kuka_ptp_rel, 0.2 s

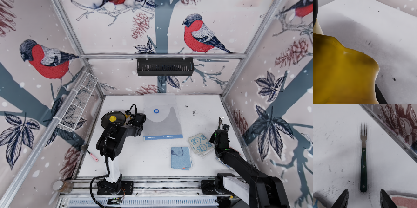R joints 1 62 19 4 26 19, 290 -369 80, 70 -41 -59, -50 -86 1, 42. L joints -19 112 53 11 -40 -41, 444 263 41, 70 45 -56, 58 -81 7, 22. Camera -98 64 897, 64 0 -77, -1 -100 0

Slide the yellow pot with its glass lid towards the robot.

R: GRIP(41.6)
L: PTP_REL {A1 -2.41, A2 -2.80, A3 -3.31, A4 -1.32, A5 -1.50, A6 -2.21}
L: GRIP(0.0)
